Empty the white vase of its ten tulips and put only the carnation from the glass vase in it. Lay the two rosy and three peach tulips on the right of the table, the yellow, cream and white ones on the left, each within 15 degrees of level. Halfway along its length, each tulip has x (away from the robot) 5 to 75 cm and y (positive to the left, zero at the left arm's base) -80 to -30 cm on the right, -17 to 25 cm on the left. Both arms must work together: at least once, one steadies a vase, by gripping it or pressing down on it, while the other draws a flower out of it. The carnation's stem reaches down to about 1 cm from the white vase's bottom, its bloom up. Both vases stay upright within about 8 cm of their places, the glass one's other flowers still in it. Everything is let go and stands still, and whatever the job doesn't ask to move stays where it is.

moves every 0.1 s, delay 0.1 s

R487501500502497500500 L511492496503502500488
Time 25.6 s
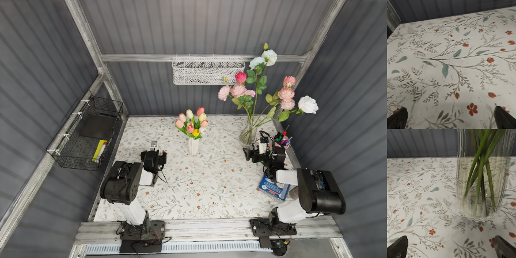C551 R580698384467538586594517529093 L436709383485543589598518508093

R473501499503495500500 L521483493506504501488
R450502498507491500500 L539467486512506501471
R434501498510488500500 L549448484519507501477
R427498500513488500494 L555437483523507500466
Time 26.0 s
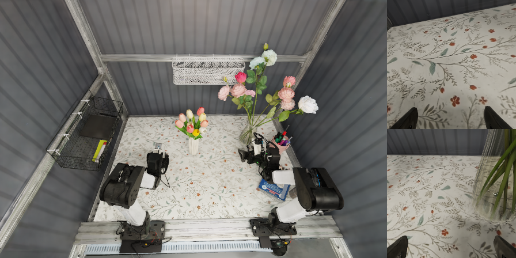C551 R566701382458537583591516539093 L448705378493539592598519499059

R426492503515489501494 L553434483524505499477
R427487505517490502495 L550437482524504499473
R427483508519490503500 L549439480523503498484
R426480511520491505500 L548439479523503498492
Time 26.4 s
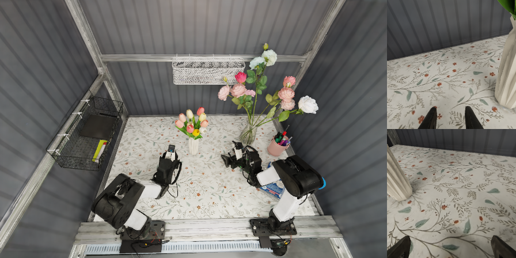C551 R540705379444531577582511556087 L470687372507517598598519490022

R425480509520491506500 L549436479523503497500
R428482507519491506500 L547433482523502495500
R431484506517491506500 L547430484524502493500
R448485506515494505500 L534445489519501494500
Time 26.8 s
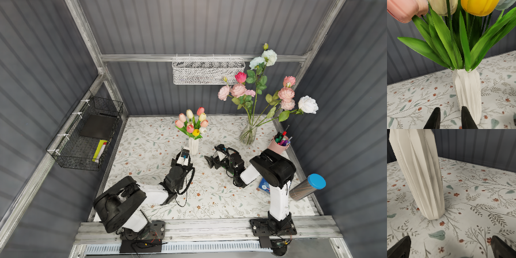C551 R515704380433518572573505568087 L490671364518496598597519483021

R463487505512496504500 L522462492513499496500
R482489504509499502500 L508476497508498498500
R492491504506500501500 L502483500505497498500
R496492504505501501500 L500489501503498498500
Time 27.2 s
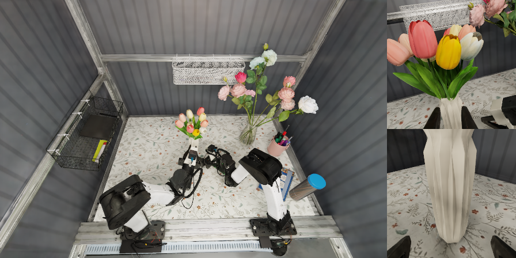C551 R506703380429512570571502571087 L495663362519486597597518484021

R497493503504501501500 L500493501502498499500
R497493503504500501500 L501494501
R496494502504500501500 L502494501
R496495502503500501500 L502495501
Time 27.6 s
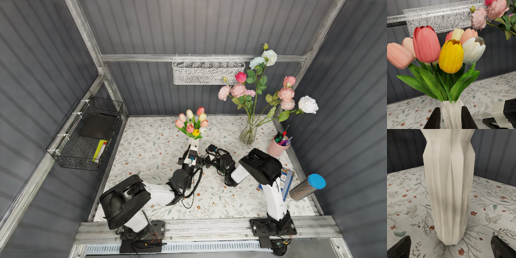C551 R506702381430510571571501570087 L495662362517485597597518485021

R498498501 L501497500
hold
hold
hold
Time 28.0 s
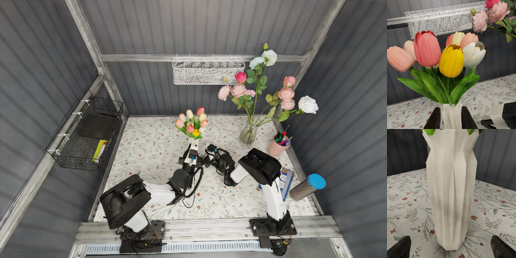C551 R505701381430508571571500571087 L495661362517484597597518486021

hold
R491502508 L502498514501505502500
R481503516 L503497528501509505500
R476504520 L506495537501510506500
R477508519497500498500 L511497537500510505500
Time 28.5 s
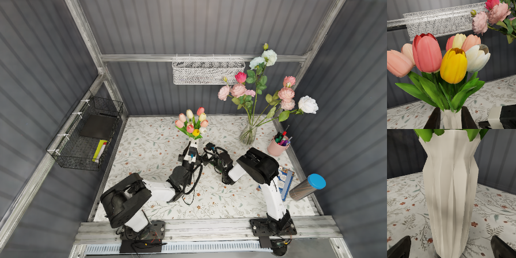C551 R500699386430505571571500570087 L494659369518482597597520485021

R482512515496500497500 L517501528499509504500
R485513514496500497500 L516504524498508503500
R489513510496500497500 L511504518497506502500
R492513507496500497500 L506502515498504501500
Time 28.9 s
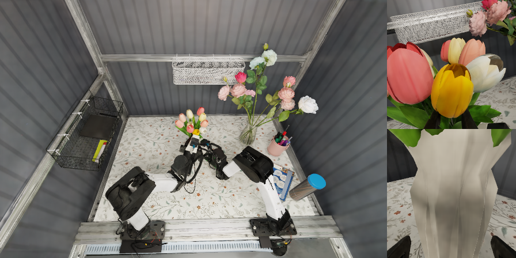C551 R495700391430505571571499570087 L498658378525483595595523480021

R496510503496500497495 L503503509498503501495
R498509500496500498495 L502504506498502500495
R499508499497500498490 L500505504
R499507499497499498490 L500504504
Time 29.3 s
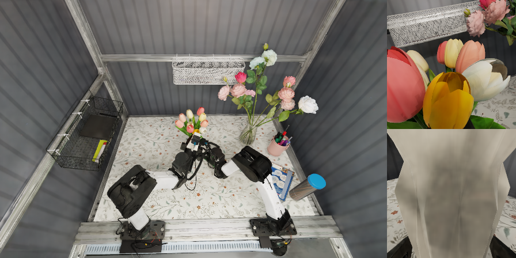C551 R494701392430506571571500570079 L499658379526483595595524478017

R499506499497499498492 L500503503
R499506499497499498500 L499503503
R499505499 L499502503
R499502499 L499501502
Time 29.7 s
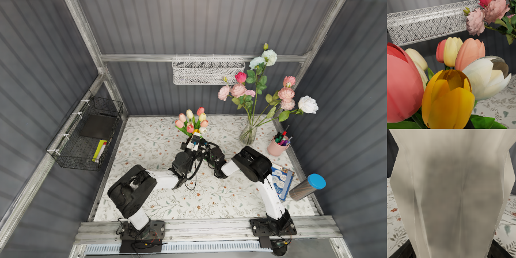C551 R494703392430509571571500570072 L499659380527484595595523478017

hold
R499498500500500501495 L500500500500501500495
R499497500501500501495 L500499499500500500495
R499496500501500501490 L499499499500500500493
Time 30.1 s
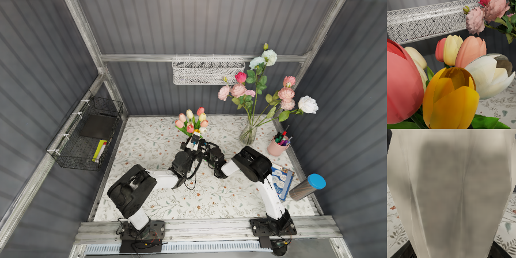C551 R494703392430510571571500570069 L499659380527484595594523477014

R500497500501500501490 L499499498500500500494
R500497500501500501490 L500493497500500500495
R500497500501500501490 L500486495501500500495
R499497500501500501495 L501471491
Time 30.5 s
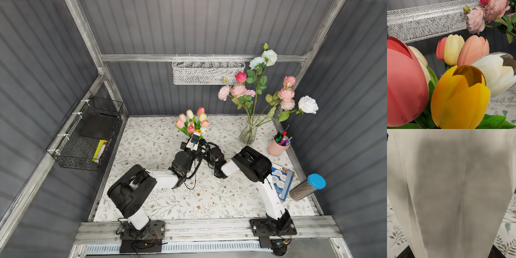C551 R494703392430510571571500570062 L499659380527485595594523477004

R500497500501500501495 L502456487503500500500
R500497500501500501495 L503437480505500500500
R500497500501500501505 L505429474507500501500
R500498500 L506427468507499503505
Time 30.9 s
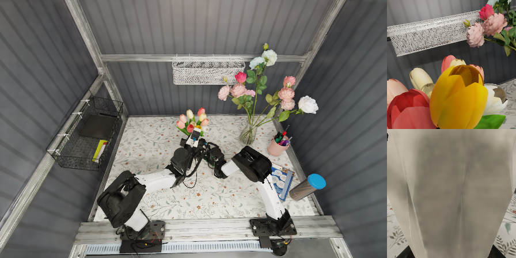C551 R494703392430510571571500570062 L500643376528481594595523477003

R500497500 L506428463508499504500
R500498500 L508430456509498505500
R500498500 L508429450510498505500
R500498500 L503439439509498504500
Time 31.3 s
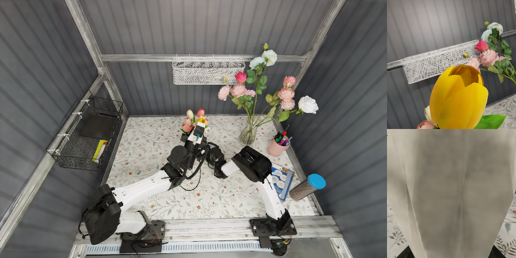C551 R494703392430510571571500570062 L504620364529472592594528479003

R500498500 L495449431509498503500
L478470426505496503500
L464487427502494504500
L462501444500492504500
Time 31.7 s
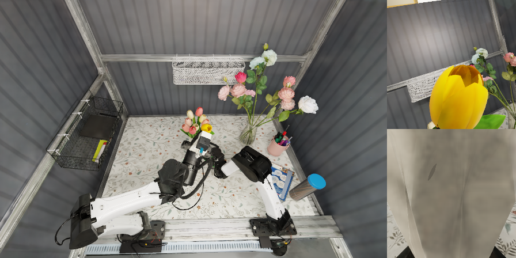C551 R494703392430509571571500570062 L503605339534464587593529476003

L467505462499491504500
L478507484499491504500
L487509495499492504500
L491508499499495504500
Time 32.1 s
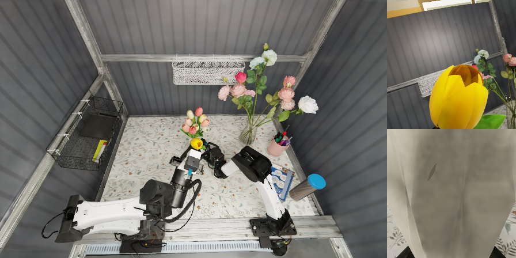C551 R494703392430509571571500570062 L497605329530464588593530481003

L494506499499497502500
L496506498499498502500
L497505498
L497504498
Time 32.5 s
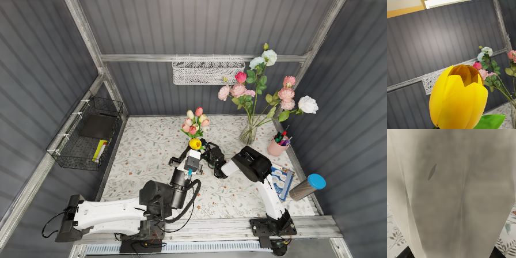C551 R494703392430509571571500570062 L496605330528465589593531483003

L497502499
L498500499
hold
hold
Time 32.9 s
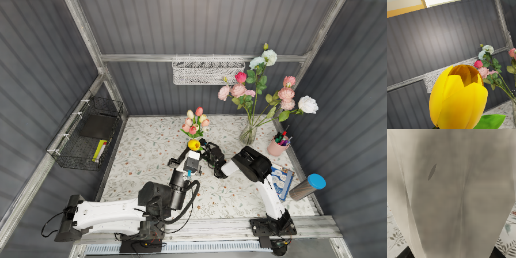C551 R494703392430509571571500570062 L495606329528465590593532483003

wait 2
L493510506494501501500
L485520512488501502500
L475532519480502503500
L470542525474501504500
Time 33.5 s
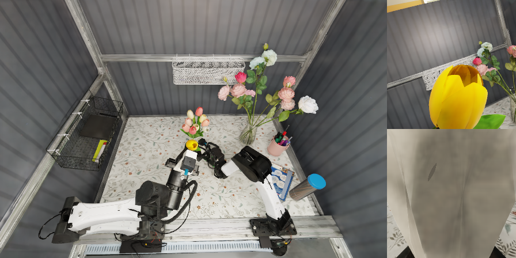C551 R494703392430509571571500570062 L490609331528472592593530481003

L469554530468502506500
L470562531463505507500
L469572532458506508500
L468578529454508507500
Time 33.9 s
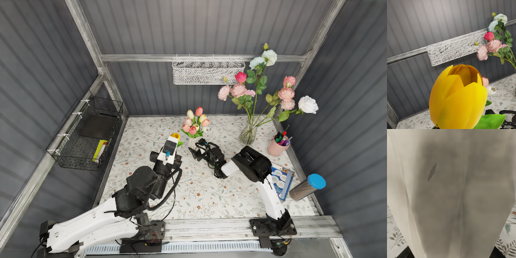C551 R494703392430509571571500570062 L474619343522499597594528479003

L469580526452509505500
L472580523451510503500
L475576521452510501500
L476569520454510499500
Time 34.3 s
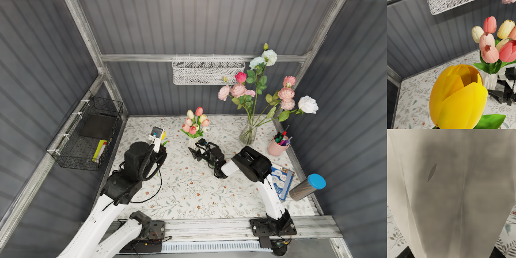C551 R494703392430509571571500570062 L457642355516544588593523472003

L474561520457508499500
L471555522460506500500
L467552523462504502500
L462551525463502504500
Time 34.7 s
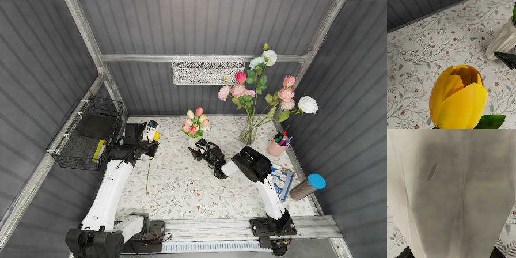C551 R494703392430509571571500570062 L445663366515579559593509465003

L458555526463501506500
L456558525463499507500
L455564524464497508500
L454568522465496510500
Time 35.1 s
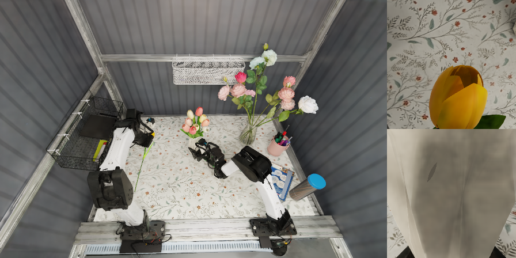C551 R494703392430509571571500570062 L432682378509596526593501464003

L465571516473497508500
L477571510481498506500
L488564501489498504500
L492557503496499502500
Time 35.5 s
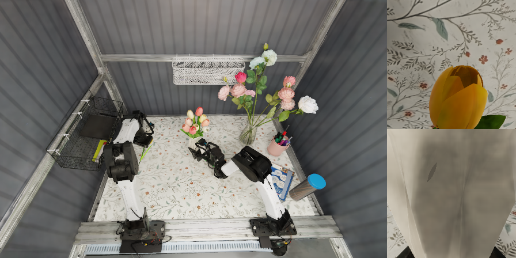C551 R494703392430509571571500570062 L425705385503600504594499466003

L494548502
L495540504
L495526503
L495516501
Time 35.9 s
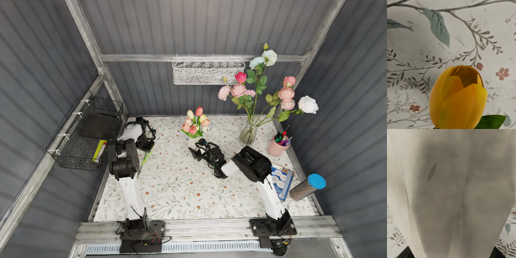C551 R494703392430509571571500570062 L424715385502600504594499466003

L495510499
L496510498497499500500
L496510498497499500500
L496509498497499500500
L497506498
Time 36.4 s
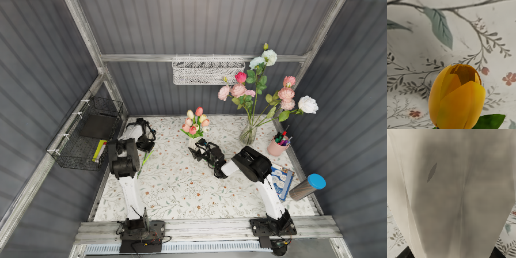C551 R494703392430509571571500570062 L424718385501600503594500466003

L497502499
L498500501
L499498501
L500498501
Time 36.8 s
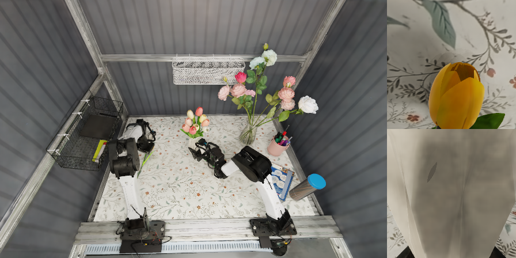C551 R494703392430509571571500570062 L423719385501600502594499466003

L500498501
L500498501
hold
hold
hold
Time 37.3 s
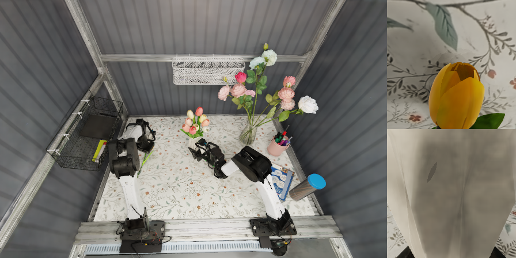C551 R494703392430509571571500570062 L423719385501600502594500466003

hold
L500500499500500500524
L500500499500500500524
L500500499500500500515
hold
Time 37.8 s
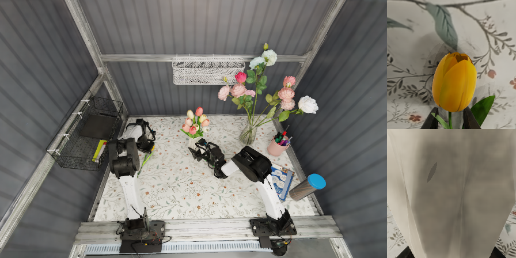C551 R494703392430509571571500570062 L423719385501600502594500466026

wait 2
L500485498
L500470498
L501457497
L503448497503500500500
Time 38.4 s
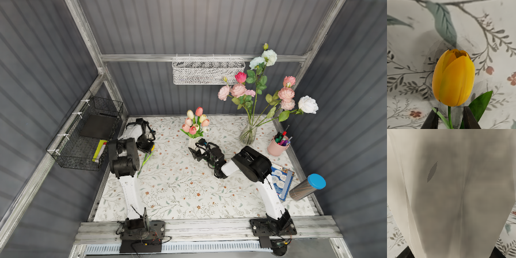C551 R494703392430509571571500570062 L423715386501600501594499466026

L519446486511500497500
L535444477519501494500
L553444472528501492500
L565445480535502491500
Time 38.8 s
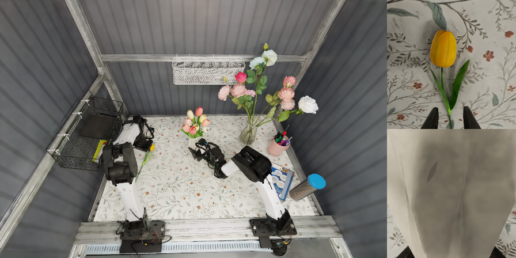C551 R494703392430509571571500570062 L428702377503599512594501467026

L571449488540502491505
L571452493541501491505
L570452496542499492506
L568450497543497492500
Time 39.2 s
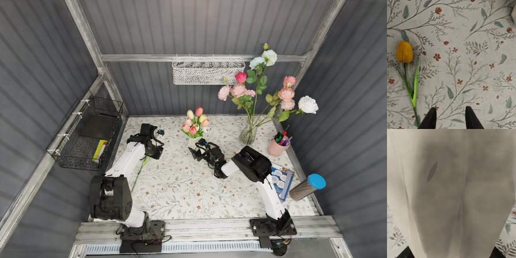C551 R494703392430509571571500570062 L452690367512589544592507461032

L566447499544494494507
L562445500544492494505
L561442504545489495507
L558440505545487495500
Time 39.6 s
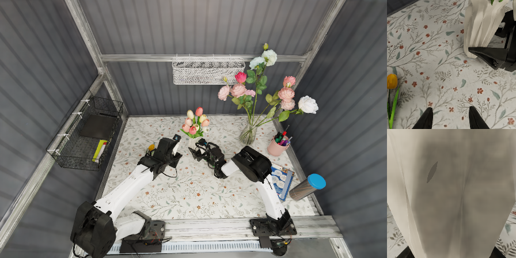C551 R494703392430509571571500570062 L476679361517567572590520460040

L556437506546485496506
L555435507545484496500
L552438507543483497500
L550436507542483497500
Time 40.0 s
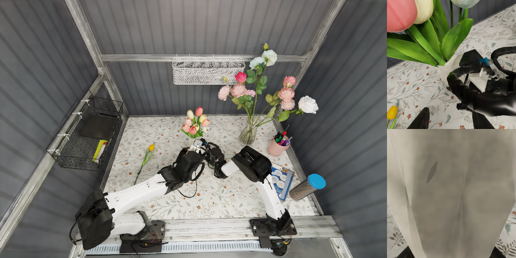C551 R494703392430509571571500570062 L499669361514536592589536473045

L537435507536485495500
L524437505530487492500
L507448502521490491500
L499460499514493491500
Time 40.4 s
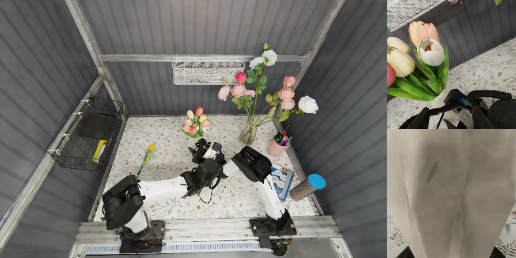C551 R494703392430509571571500570062 L511658363505509599590543491045

L498472497508495493500
L499480496505497494500
L501484496504498495500
L502486496504499495500
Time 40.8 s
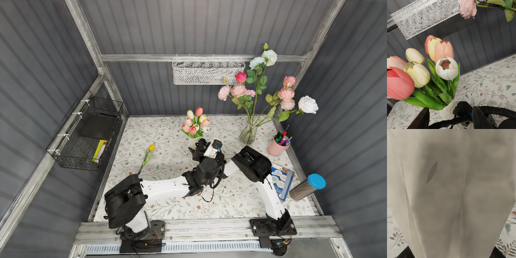C551 R494703392430509571571500570062 L510654363502504600591541497045

L502488497503500495500
L501492498502500497500
L501496499
L500499500
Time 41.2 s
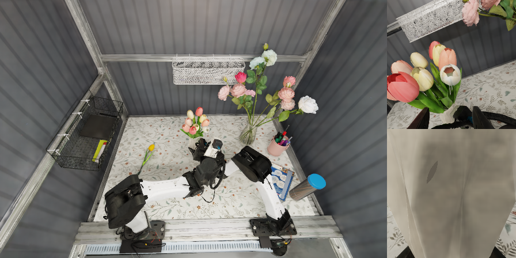C551 R494703392430509571571500570062 L510651363501501600593538499045

hold
hold
hold
L501500516503498499500
L502500531506496497500
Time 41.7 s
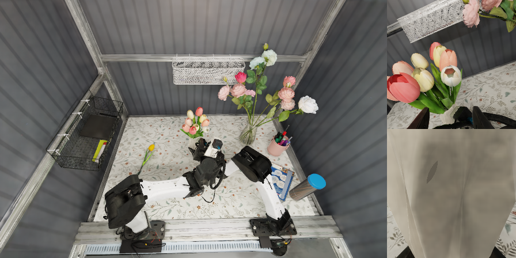C551 R494703392430509571571500570062 L510651363501500600593537499045

L503500541506496497500
L500500543505497498500
L500495536504500499500
L501492530503502498500
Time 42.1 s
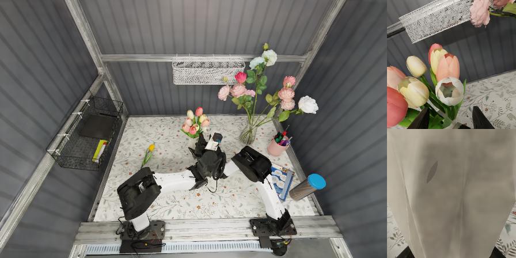C551 R494703392430509571571500570062 L510652375494496600593535507045

L503496523502503499500
L503501518
L504505512500503502495
L504505508499502502495
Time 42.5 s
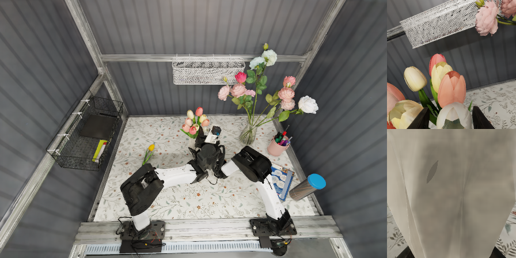C551 R494703392430509571571500570062 L510650381495494600594534507044

L503504506499502501490
L502504505499502501493
L501506505
L501507505
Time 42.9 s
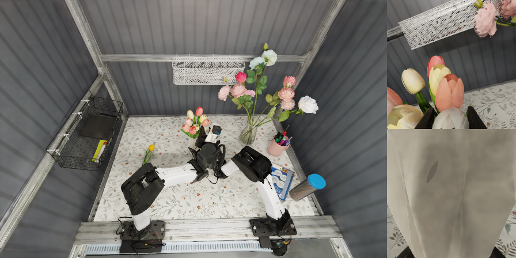C551 R494703392430509571571500570062 L511649381496493600594533506035

L500506504
L501506503
L501504501499500501495
L501502500500500500495
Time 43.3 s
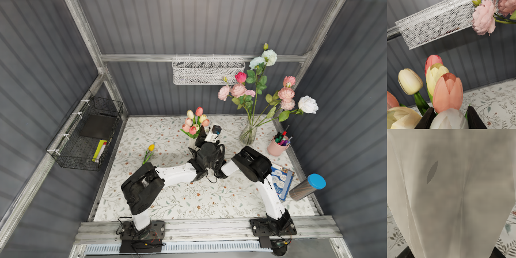C551 R494703392430509571571500570062 L511650382497494600593535505032

L500500499500500500490
L500500498500500499490
L501493498500500499490
L502487497501500500490
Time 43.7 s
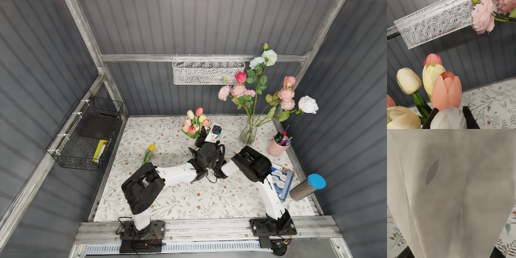C551 R494703392430509571571500570062 L511651382497495600593535505024

L506471494501500501490
L510455491502500501495
L514437486504499502495
L517427479504499504495
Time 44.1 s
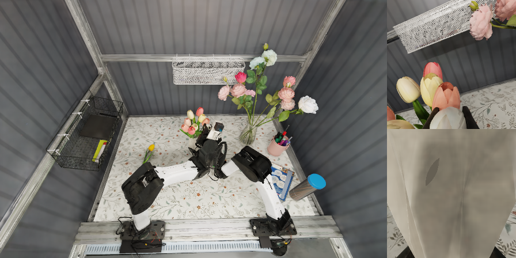C551 R494703392430509571571500570062 L515643383498494600593537504023

L521419472506499505505
L524416468506499507500
L531416462507499508500
L538422459507499510500
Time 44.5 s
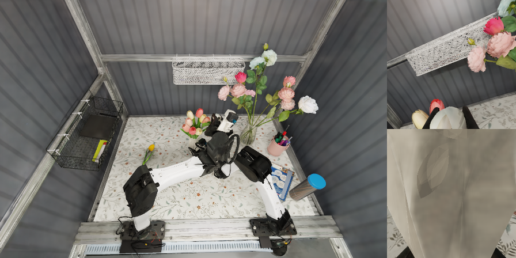C551 R494703392430509571571500570062 L523616375498486599592540507023

L532447454505498512500
L525468450503498513500
L495488439500497510500
L470493430499496505500
